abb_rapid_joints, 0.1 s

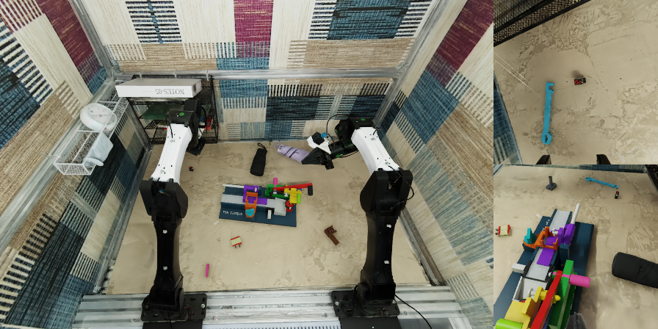R joints 0 132 130 -93 -62 -98, 432 -153 210, -5 89 -46, 100 7 2, 0. L joints -7 132 143 -80 -14 17, 514 287 200, 37 20 -91, -29 -90 -32, 30. Camera -109 69 863, 63 0 -78, -2 -100 -1
T_ROB_R: MoveAbsJ [0.1,132.4,130.3,-93.3,-62.5,-98.2], vmax, fine, tool0;
T_ROB_R: g_MoveTo 0.0;
T_ROB_L: MoveAbsJ [-7.1,131.5,143.1,-79.9,-13.9,16.8], vmax, fine, tool0;
T_ROB_L: g_MoveTo 30.4;

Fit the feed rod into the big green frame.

T_ROB_R: MoveAbsJ [0.1,132.2,130.3,-95.5,-62.3,-98.0], vmax, fine, tool0;
T_ROB_L: MoveAbsJ [-3.0,132.5,144.4,-80.9,-10.3,23.4], vmax, fine, tool0;
T_ROB_L: g_MoveTo 30.5;
